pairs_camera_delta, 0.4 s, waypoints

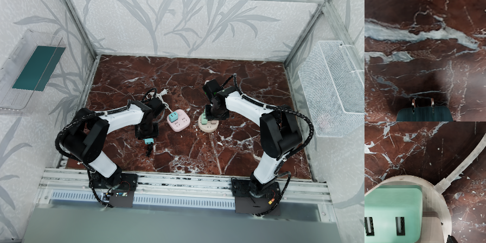R 152 -21 983, -1 27 96, 100 -4 2, 36. L -159 74 975, -5 46 89, 99 -11 11, 40. Camera 922, 1 -47 -88

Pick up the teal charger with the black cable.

R: position x=+7 y=-5 z=-33 rotation rx=-0.7 ry=+0.6 rz=-0.3 grip=-1 | L: position x=+49 y=-38 z=-68 rotation rx=-13.5 ry=+9.6 rz=-19.9 grip=-40
